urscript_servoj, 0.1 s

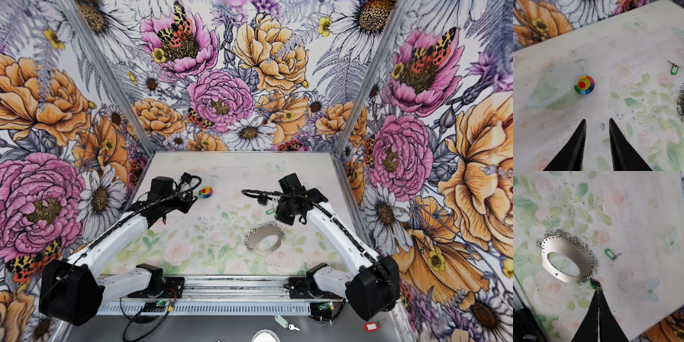R joints 25 69 60 -58 -7 -47, 235 -169 166, 31 28 -91, 92 -32 22, 2. L joints -14 66 44 -22 9 10, 314 199 156, 65 -32 -69, -46 -89 -2, 30. Camera -149 -83 875, 65 1 -76, 0 -100 0
servoj([0.4396, 1.2018, 1.0437, -1.0072, -0.1290, -0.8128]) # right
rq_move(249) # right
servoj([-0.2366, 1.1480, 0.7592, -0.3827, 0.1621, 0.1823]) # left
rq_move(171) # left

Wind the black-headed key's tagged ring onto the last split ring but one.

servoj([0.3388, 1.1677, 0.9965, -0.8879, -0.2221, -0.7259]) # right
rq_move(255) # right
servoj([-0.3798, 1.1916, 0.8691, -0.6258, 0.1278, 0.1742]) # left
rq_move(173) # left
